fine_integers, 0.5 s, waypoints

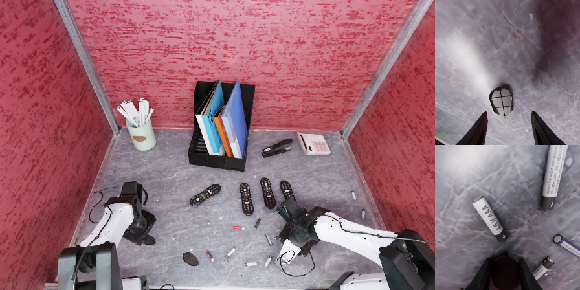R 172 -191 18, 4 3 -100, 62 78 5, 33. L 207 324 45, 6 -3 -100, 90 -44 7, 53. Camera -111 81 910, 65 -1 -76, -1 -100 1
17204,-19119,1807,10337,29412,671,3263,20734,32405,4475,26133,16279,550,5345

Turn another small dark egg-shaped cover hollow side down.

16096,-20061,1100,10668,29562,-81,2858,20243,33379,4327,25875,17593,36,5428
